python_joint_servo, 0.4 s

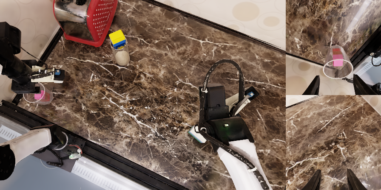R joints 33 90 67 -44 39 53, 355 -206 154, 60 -35 -72, -50 -87 1, 44. L joints 29 73 64 -81 -4 94, 157 421 153, -5 7 -100, -88 -47 1, 55. Camera 130 -3 771, 23 11 -97, 41 -91 -1
right.servo_j([0.577, 1.568, 1.178, -0.767, 0.675, 0.932])
right.gripper.move(0.044)
left.servo_j([0.507, 1.271, 1.119, -1.408, -0.078, 1.636])
left.gripper.move(0.055)

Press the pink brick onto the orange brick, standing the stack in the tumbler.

right.gripper.move(0.045)
left.servo_j([0.391, 1.263, 1.120, -1.428, -0.077, 1.492])
